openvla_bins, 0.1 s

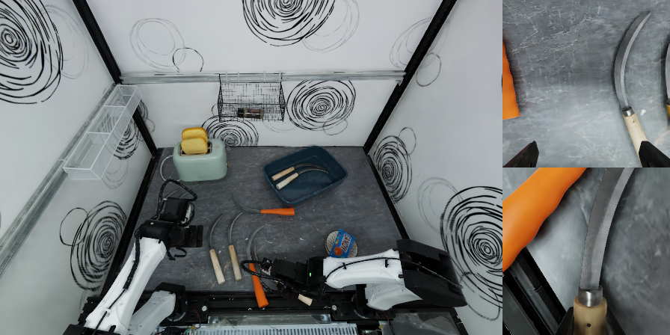R 110 412 788, -28 52 81, 50 -64 59, 22. L -222 246 787, 2 34 94, 100 -3 -1, 80. Camera 883, 0 -65 -76

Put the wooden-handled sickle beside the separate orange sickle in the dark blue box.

128 127 126 128 128 128 0 134 130 127 128 129 128 222
